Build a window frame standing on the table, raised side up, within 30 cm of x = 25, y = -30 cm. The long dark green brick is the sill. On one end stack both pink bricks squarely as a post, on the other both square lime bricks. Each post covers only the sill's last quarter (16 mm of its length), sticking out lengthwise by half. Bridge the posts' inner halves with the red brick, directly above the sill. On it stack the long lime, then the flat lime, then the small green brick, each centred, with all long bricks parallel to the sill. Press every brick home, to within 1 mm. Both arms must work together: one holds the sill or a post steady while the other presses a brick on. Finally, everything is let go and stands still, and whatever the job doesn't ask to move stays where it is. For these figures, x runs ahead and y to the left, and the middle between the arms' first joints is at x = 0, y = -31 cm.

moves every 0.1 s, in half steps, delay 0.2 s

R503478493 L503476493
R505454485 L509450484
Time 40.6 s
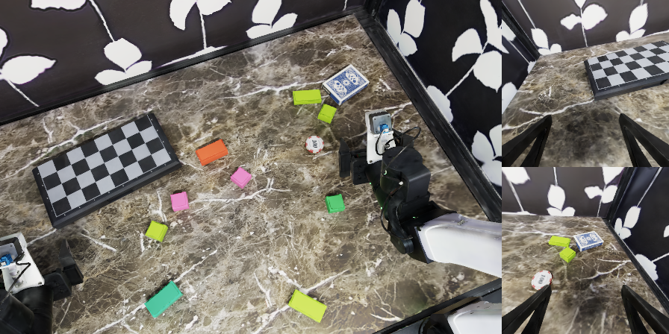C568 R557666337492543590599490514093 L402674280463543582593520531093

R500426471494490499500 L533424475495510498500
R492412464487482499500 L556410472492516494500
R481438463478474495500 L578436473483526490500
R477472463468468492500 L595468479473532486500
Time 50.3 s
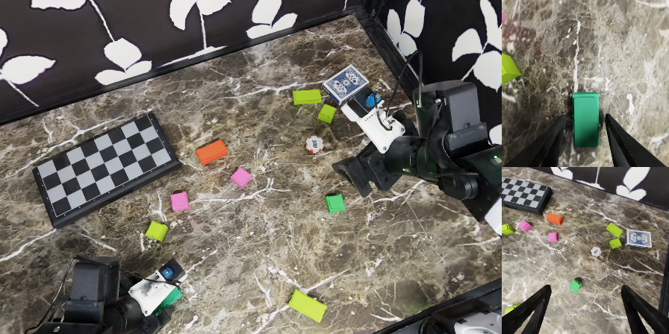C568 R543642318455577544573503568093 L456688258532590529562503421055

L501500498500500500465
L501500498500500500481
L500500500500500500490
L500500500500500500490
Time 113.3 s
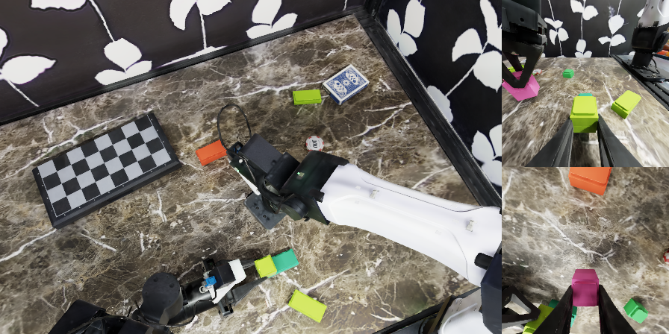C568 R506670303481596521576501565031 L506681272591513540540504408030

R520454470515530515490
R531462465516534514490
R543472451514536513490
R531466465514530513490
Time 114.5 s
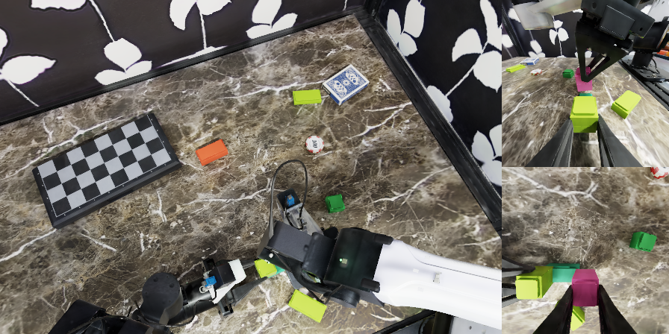C568 R522670281491595529593497537031 L506681272591513540540504408030

R486488502513506515490
R481486503513504515490
R478484505512504516490
R481482509512504516490
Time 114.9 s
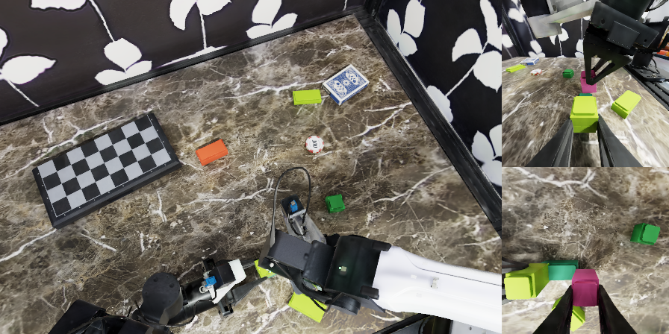C568 R523672279493595529594496535031 L506681272591513540540504408030

R481482509511504516490
R478480510511502516490
R478478510511502516490
R478478510511502516490
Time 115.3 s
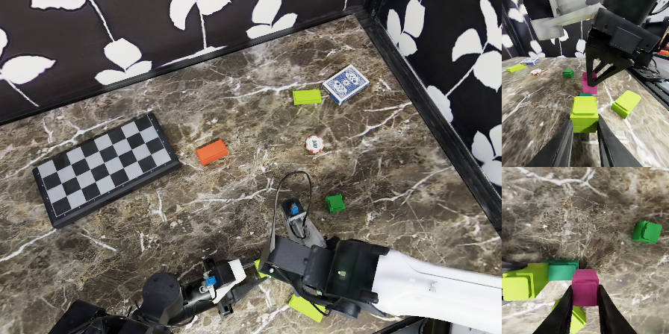C568 R524673279493595530594496534031 L506681272591513540540504408030

R478478510511502516490
R480478511509502515490
R481480509507502514490
R482484507506500511490
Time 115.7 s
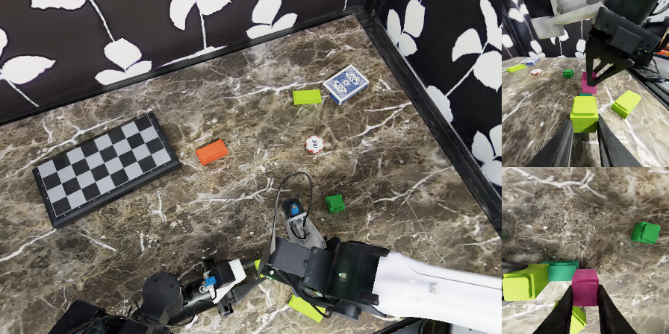C568 R523672279492594532594496534031 L506681272591513540540504408030

R495492502
R504500502
R509502500
R509502500
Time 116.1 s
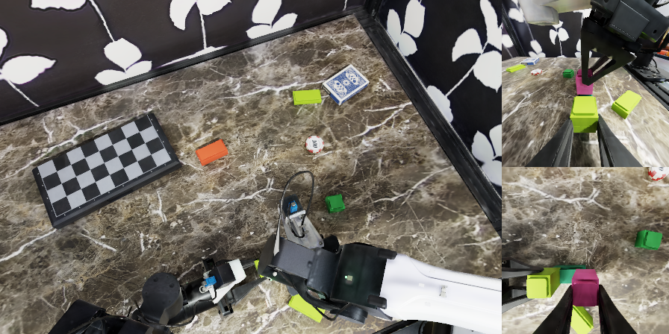C568 R520670280485593535594502534031 L506681272591513540540504408030

R507502499
R507502499
R507502499
R504502500
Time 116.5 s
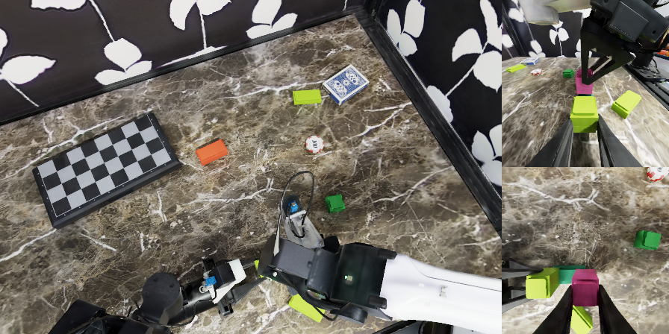C568 R520670280486592535594502533031 L506681272591513540540504408030

hold
hold
hold
hold
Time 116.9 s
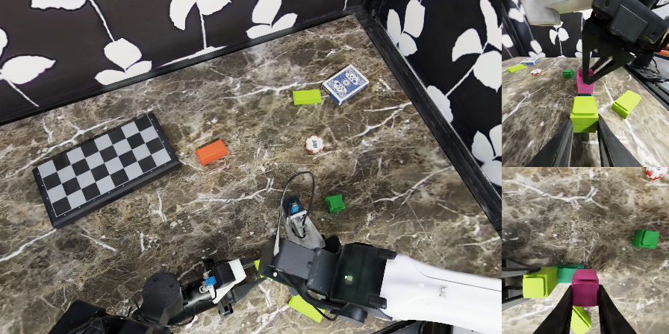C568 R521670280487593535594501533031 L506681272591513540540504408030

R496504500
R494510499500496500490
R494512499
R494516499
R496516498
R496516498
R496514498
R496512498
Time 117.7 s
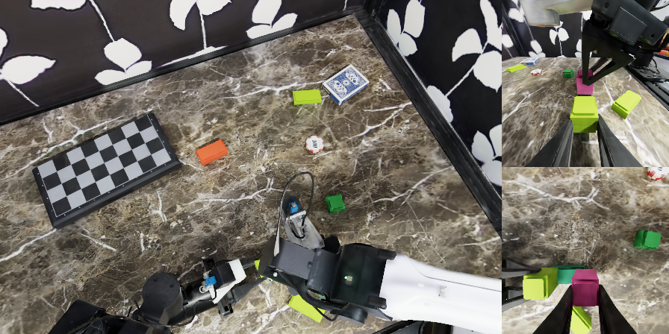C568 R521670280486592535594501534031 L506681272591513540540504408030

R497512497
R499512497
R499510497
R499506497
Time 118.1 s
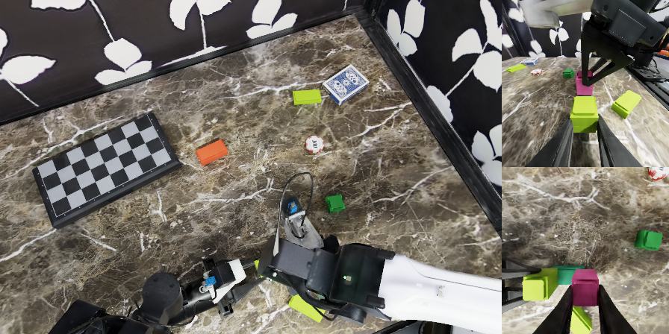C568 R520671280486593535594501534031 L506681272591513540540504408030

R496502498
hold
hold
hold
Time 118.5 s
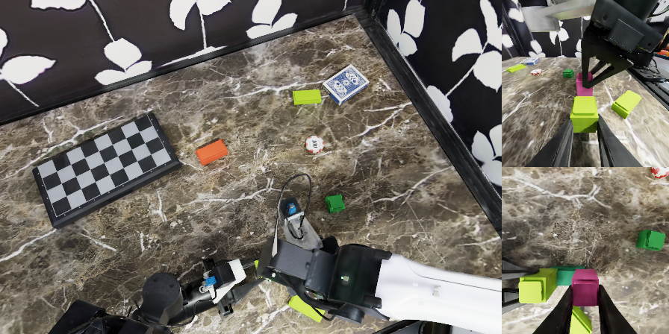C568 R520672280486593535594501535031 L506681272591513540540504408030

hold
R502504496496498498490
R503510493
R506514492495498498490
R509518491495498498490
R509520491494498495490
R512522488492498494490
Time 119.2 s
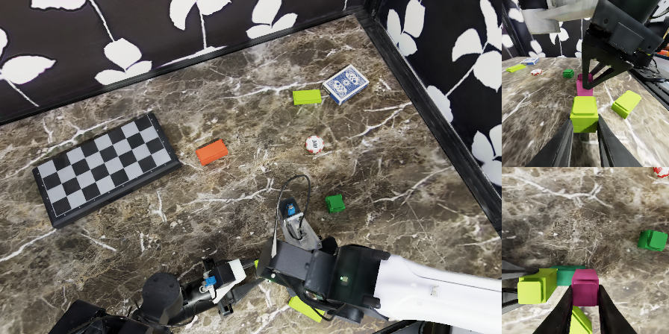C568 R520672280486593535594500535031 L506681272591513540540504408030

R511518490492498494490
R511518490492500494490
R508512492494500495490
R504508495496500498490
R503504497
R500500500498500499490
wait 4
R501500498498500499514
R501500498498500499512
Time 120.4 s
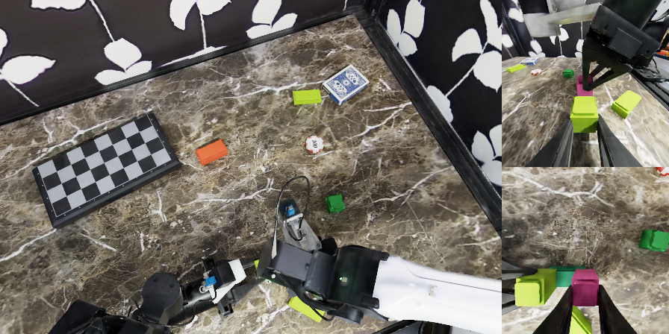C568 R520673280486593535593500536031 L506681272591513540540504408030

R501500498498500499509
hold
R497496501
R497494501
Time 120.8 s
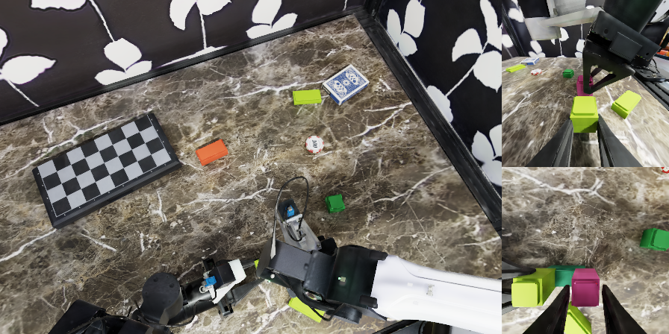C568 R520674280487593534593500536042 L506681272591513540540504408030

R497470501
R497444503
R486428518
R477422531
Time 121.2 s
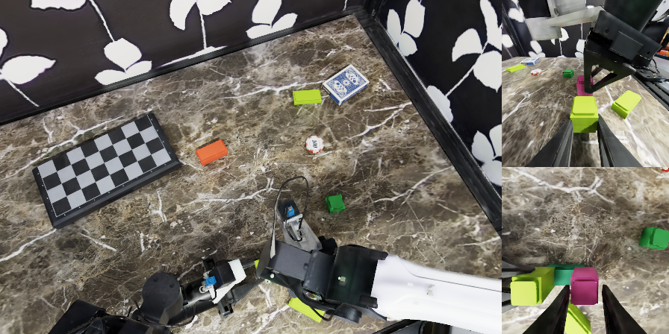C568 R521673279488593534593499536042 L506681272591513540540504408030

R467450549501500503509
R463478563501498498509
R460504565498496495506
R453508567499494497508
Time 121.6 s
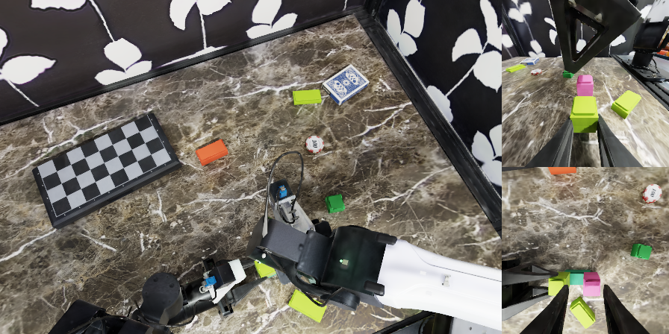C568 R515661285484592535593502535048 L506681272591513540540504408030

R444500571501492503508
R438494575502492505500
R435494576504494506507
R435496576504494506507
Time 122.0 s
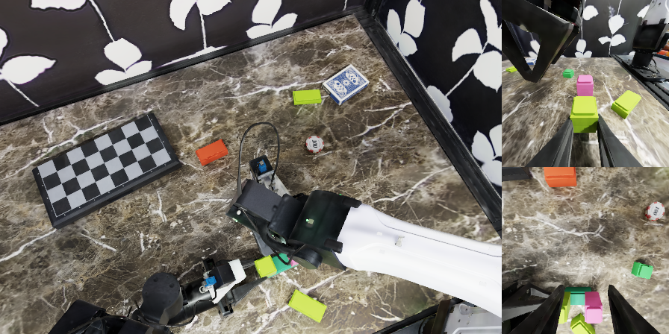C568 R509663296487593533593500536058 L506681272591513540540504408030

R438498575503494503500
R437498577503494503507
R440498576503494503507
R446500572
